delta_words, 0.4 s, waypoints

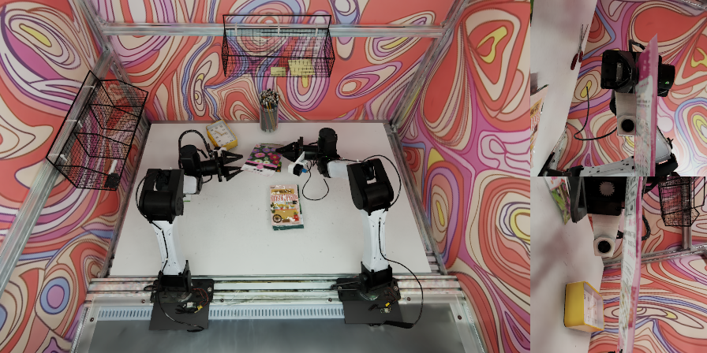R 53 837 656, -99 6 10, -3 -97 22, 3. L -90 849 609, 98 4 22, -3 -95 30, 52. Camera 985, 0 84 54, 100 0 0

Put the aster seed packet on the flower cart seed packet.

R right 1 down 17 near 3 tipnear 3 ccw 2 tipright 1 close 3 L left 3 up 4 near 4 tipaway 2 cw 1 open 1
